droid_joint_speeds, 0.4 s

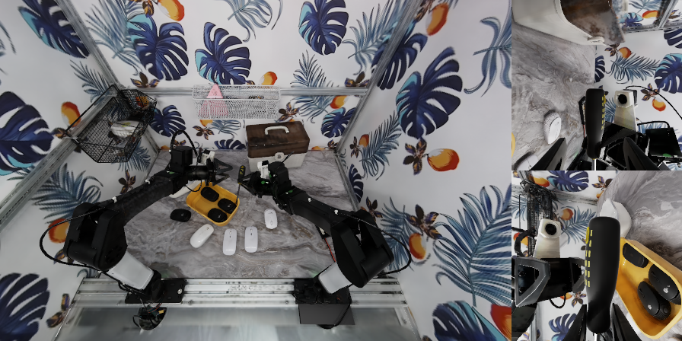R joints 29 92 55 15 -34 69, 359 -3 208, 41 85 -32, -1 -34 -94, 23. L joints -17 97 68 -2 51 -59, 395 57 228, 30 -89 -34, 2 -35 94, 56. Camera -56 -62 796, 63 0 -78, 0 -100 0

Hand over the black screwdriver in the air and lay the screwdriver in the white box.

[0.00, 0.00, 0.00, 0.00, 0.00, 0.00, 1.00, 0.00, 0.01, 0.00, 0.00, 0.00, 0.00, 0.40]
